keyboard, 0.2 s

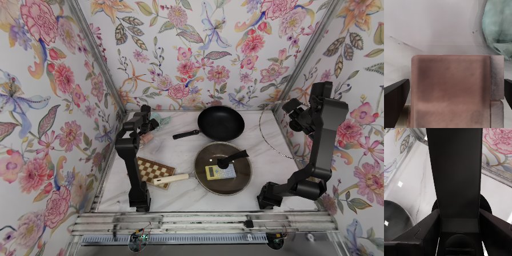R 462 530 467, 28 82 49, 54 29 -79, 28. L -316 841 647, -27 93 25, 68 0 73, 86. Camera 880, 0 77 64, 100 1 0

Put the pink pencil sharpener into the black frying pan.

R> x28 L> f1 s1 x6
